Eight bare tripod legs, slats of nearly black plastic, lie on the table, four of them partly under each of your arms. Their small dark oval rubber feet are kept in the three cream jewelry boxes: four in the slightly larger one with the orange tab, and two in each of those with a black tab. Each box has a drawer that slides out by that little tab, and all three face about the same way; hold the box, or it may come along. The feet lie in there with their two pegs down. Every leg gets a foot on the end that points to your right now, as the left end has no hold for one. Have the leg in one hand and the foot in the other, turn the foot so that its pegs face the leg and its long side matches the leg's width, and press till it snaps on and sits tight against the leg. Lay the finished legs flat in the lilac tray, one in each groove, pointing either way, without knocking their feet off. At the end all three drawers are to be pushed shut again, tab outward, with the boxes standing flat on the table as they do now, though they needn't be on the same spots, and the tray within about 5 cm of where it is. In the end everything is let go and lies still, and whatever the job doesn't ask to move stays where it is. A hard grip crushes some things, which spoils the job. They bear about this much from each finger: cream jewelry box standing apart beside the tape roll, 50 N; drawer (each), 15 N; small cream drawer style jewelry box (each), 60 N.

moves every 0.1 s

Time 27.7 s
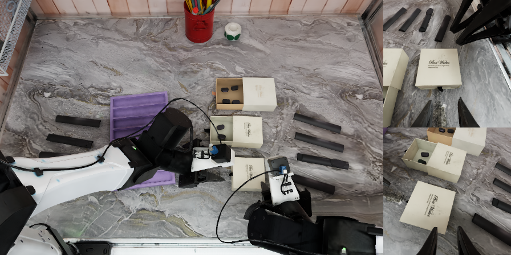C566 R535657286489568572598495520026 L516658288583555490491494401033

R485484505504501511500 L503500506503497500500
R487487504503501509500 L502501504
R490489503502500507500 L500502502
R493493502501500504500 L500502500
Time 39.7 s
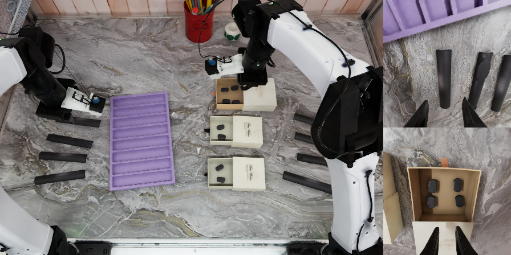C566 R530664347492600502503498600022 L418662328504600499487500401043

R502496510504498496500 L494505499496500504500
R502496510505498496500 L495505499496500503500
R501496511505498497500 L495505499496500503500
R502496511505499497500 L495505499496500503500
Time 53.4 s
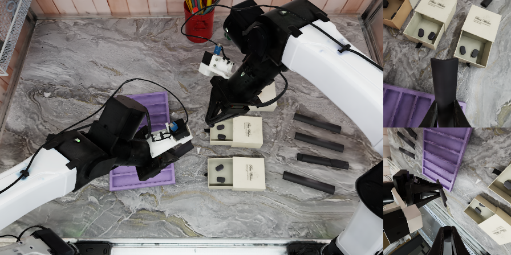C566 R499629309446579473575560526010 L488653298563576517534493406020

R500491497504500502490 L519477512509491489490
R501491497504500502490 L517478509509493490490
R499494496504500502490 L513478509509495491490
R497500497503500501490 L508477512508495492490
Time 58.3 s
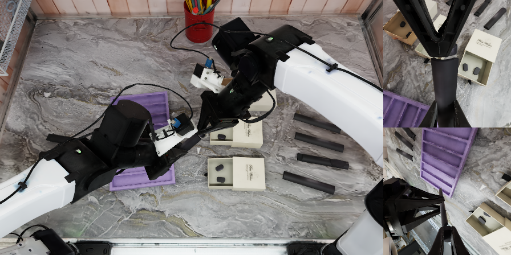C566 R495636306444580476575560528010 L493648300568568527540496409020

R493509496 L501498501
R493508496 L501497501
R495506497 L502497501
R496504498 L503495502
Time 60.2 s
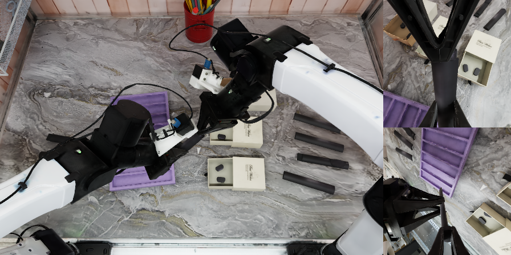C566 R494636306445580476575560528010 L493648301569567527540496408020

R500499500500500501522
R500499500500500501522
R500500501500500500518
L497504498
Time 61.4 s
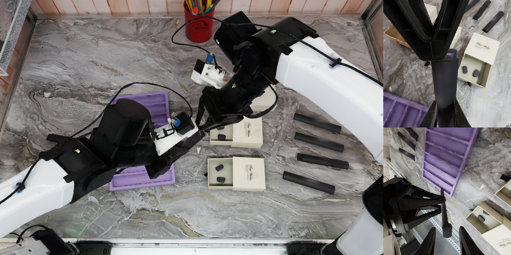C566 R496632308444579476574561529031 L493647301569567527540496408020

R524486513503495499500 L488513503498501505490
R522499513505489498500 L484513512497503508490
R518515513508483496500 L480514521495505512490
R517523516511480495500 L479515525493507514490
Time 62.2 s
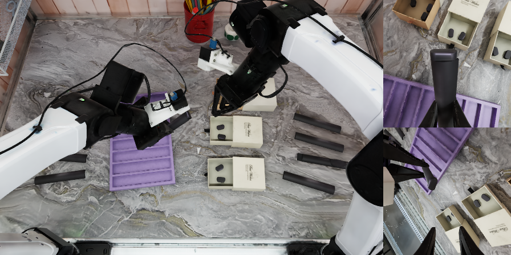C566 R506637317453586479562549561031 L483652316554582518534498406020

R518522525519479493500 L475519516491509517490
R518523527519479493500 L473520516491509517490
R518523528518479493500 L472520516491508518490
R519523530518479492500 L470521516491508519490
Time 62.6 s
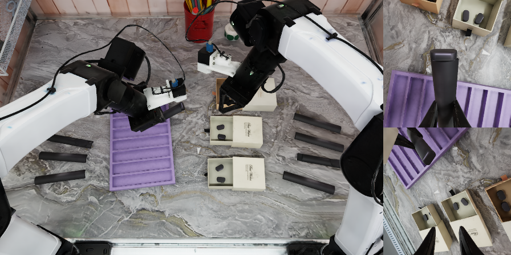C566 R511643322461591484550535579031 L478656325543590511528498404020

R519524531516478491500 L469521516491507520490
R520525531514477490500 L469521515491507520490
R520525530512476489500 L468520514491507520490
R521525528511476488500 L468520513491507520490
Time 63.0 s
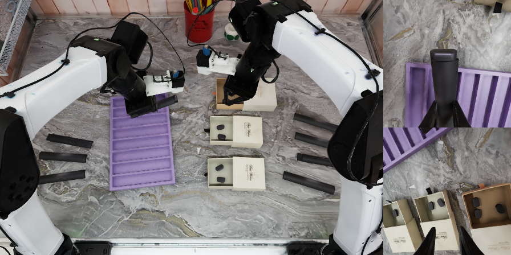C566 R515650330469594489535522591031 L472659333530595506522499403020

R521523525509477489500 L469519512491506519490
R521520520506479491500 L470518509491506518490
R520518517504482492500 L473517506491505516490
R517514510502487493500 L477515499492503512490
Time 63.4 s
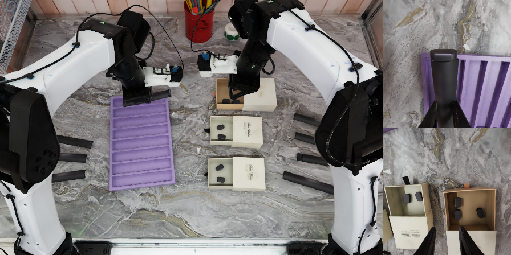C566 R520657338478597492515511598031 L466662342516599503516500401020

R514512507501489494500 L480514497492502511490
R512510505500490494500 L481513496493502510490
R512510506500492495500 L483512500493502509490
R513511505499493495500 L483513499493502509490
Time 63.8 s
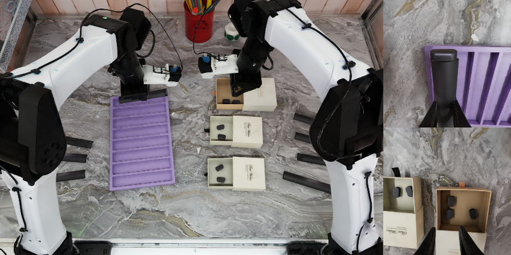C566 R522659340481598493505508600031 L463663344509600502514500401020

R514512503499494495500 L484513498493501508490
R513511503499494495500 L484513497493501508490
R512511503499494495500 L485513497493501508490
R510509502499495495500 L486512495494500507490
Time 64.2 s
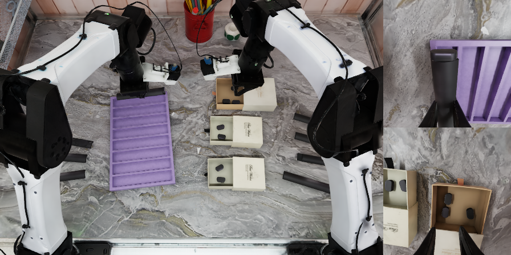C566 R524661342482598493499507600031 L462664346505600501512500401020

R509507500499497496500 L488512493494500506490
R509506498498499496500 L489511491494500504490
R509505497498500496500 L490511491494500504490
R509505497498501496500 L490511491494499503490
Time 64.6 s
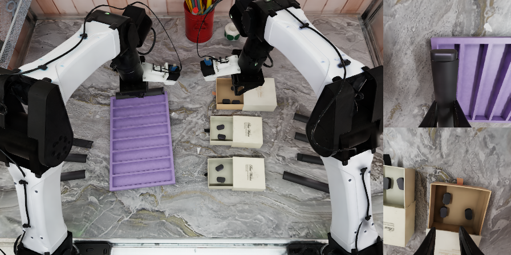C566 R525662342483598493496507600031 L461664346504600501512500401020

R508505497498501496500 L491511491494499503490
R507505497498501497500 L492510492494499503490
R505504497498501498500 L495508493495500502490
R503504498 L497504495497500502490
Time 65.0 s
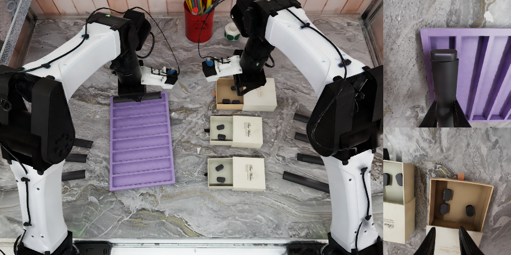C566 R526662342485599492497507600031 L459667344501600496513496401020

R502503498
R501503498
R500501498 L501498501
L501498501
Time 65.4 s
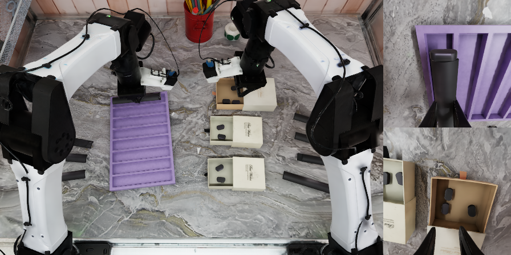C566 R527663342486599491497509600031 L458667344500600495513495401020

L501498501
L501498501
L501498501
L501498501
L501498501
R499498501 L501498501
R499498501 L501498501
R499498501 L501498501
L501498501
R499498501 L501498501
L501499501
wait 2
R489505500501506497490 L501501503501500499490
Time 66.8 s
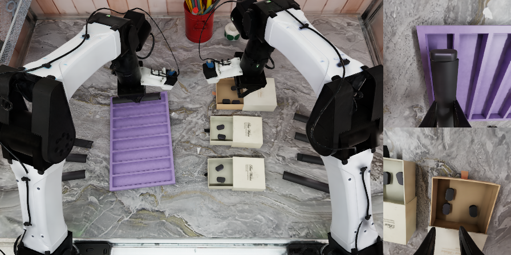C566 R527663341486599490498509600029 L458667344500600495513495401020

R480510500501512495490 L502503505
R481511501501512495494 L502503505
R479517501501509495500 L502506506501501498490
R484520502501508496500 L502509505
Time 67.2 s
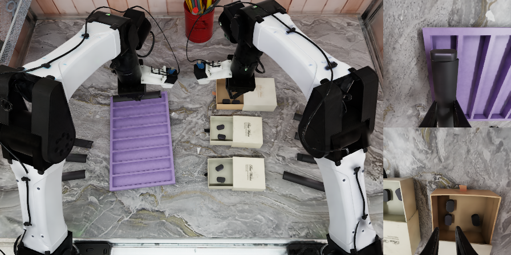C566 R521666341489599491508510599022 L459666345501600497513497401020

R490518504502507496500 L502511503
R493517504502504497500 L502512502
R495518502501502498500 L501513501
R496520500 L501514500
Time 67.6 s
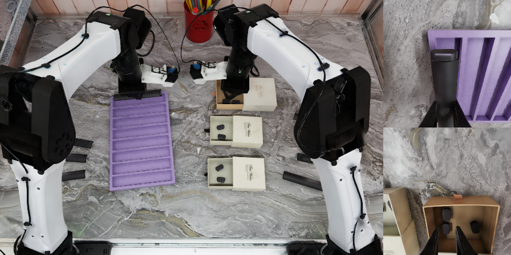C566 R519668342490599493514508599022 L459666346501600498513498401020

R496520499 L501515499
R496519499 L500516499497501499490
R496519499 L500518498497501499490
R497520498 L500518497497501499490
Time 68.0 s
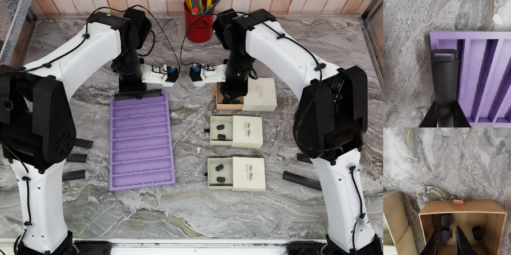C566 R519671342490599493514508599022 L459667347501600499512499401020

R497518498 L500517497497501499490
R497515498 L499517495496501500490
R496512499 L499516495496500500490
R497510499 L499516494496500500490
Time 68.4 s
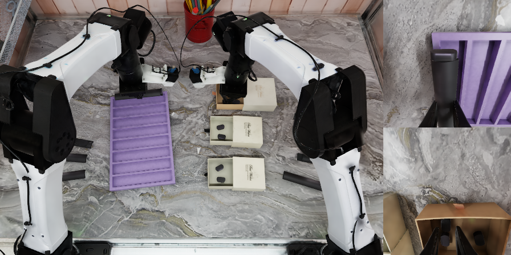C566 R519673342490599494514508599022 L459667347502600500512500401020

R497510498 L499516495496500500490
R498510498 L499516495496501500490
R498509498 L499514495496500500490
R499506499 L500509496
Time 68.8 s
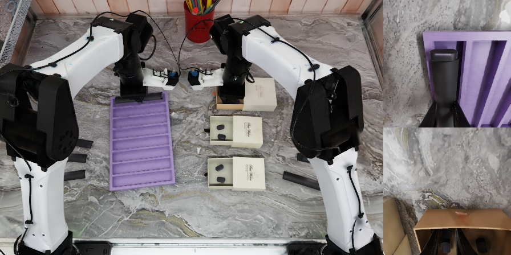C566 R518675341491599493513508599022 L459671346501600497512497401020

R500503500 L500503498
L500500500
hold
hold
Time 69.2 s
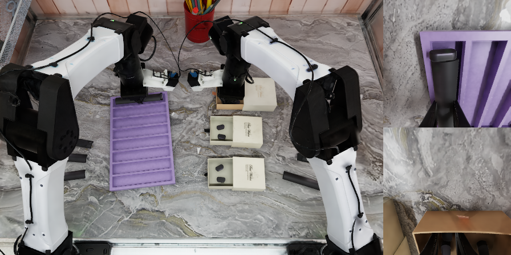C566 R518676341491599493513508599022 L459671346501600496512496401020

R501499500500500500478
R501499500500500500478
R501499500500500500490
R501499500500500500490
R501498500500500500490
R501496500
R502481501 L501500500
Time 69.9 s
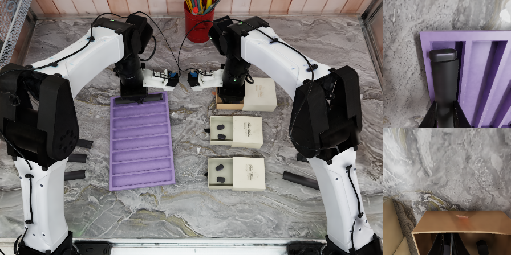C566 R518676341492599493513508599010 L459671346501600496512496401020

R503467502 L501500500
R503453504502500501490 L500500501
R504448503503500502490
R506459497
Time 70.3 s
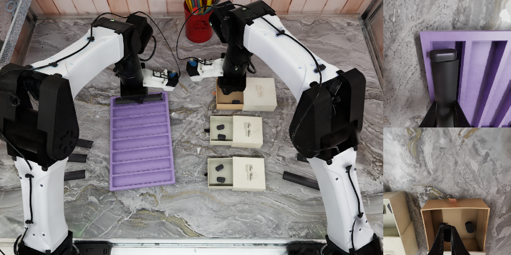C566 R517665343490599495513506599010 L459671346501600496512496401020

R505460492503504504490
R502458489505509509490
R497456485506515513490
R490452488508520518490
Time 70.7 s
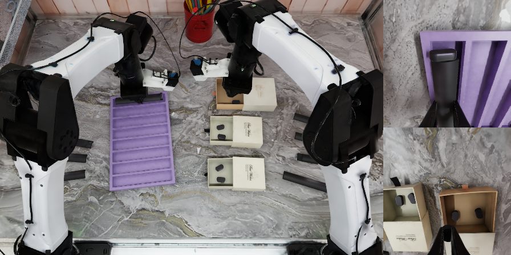C566 R519658337487599496521507598010 L459671346501600496512496401020

R485457491503522518490
R483464492496522517490
R483469491490521516490
R485469487486521515490 L500500502
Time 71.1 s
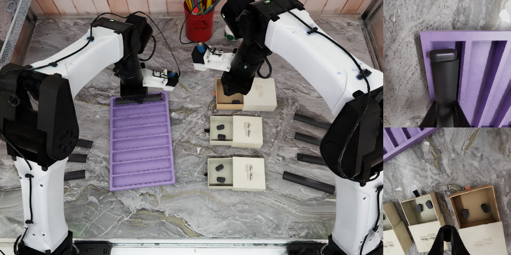C566 R515651335476597497537512592010 L459671346501600496512496401020

R487468484484520515490
R487469480482520515490
R487471478482520516490
R487469478483520517490
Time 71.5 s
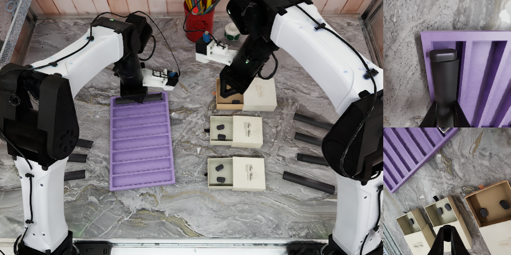C566 R510645331463592487553533578010 L459671346501600496512495401020

R487466479484519518490
R487462479485519519490
R487460480485519518490
R486461481485519517490
